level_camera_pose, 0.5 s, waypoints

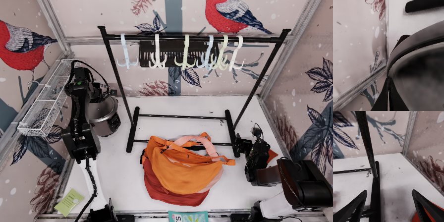R 403 784 494, 20 25 95, 98 0 -20, 90. L -367 686 705, 0 76 64, 0 64 -76, 0. Camera 882, -1 76 65, 100 1 0
R601696373520525595598500480090 L408672426500576564500564424000

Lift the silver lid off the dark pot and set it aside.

L407674428500576566501566424000
